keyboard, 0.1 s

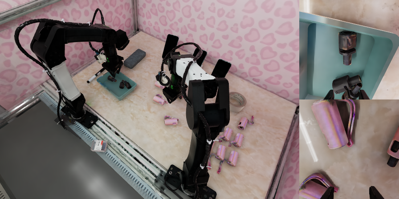R 116 654 473, -1 100 4, 75 -2 67, 40. L -186 651 640, 0 100 0, 51 0 86, 28. Camera 733, 0 81 58, 100 0 0

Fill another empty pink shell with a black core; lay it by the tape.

R> a5 w3 q1 x1
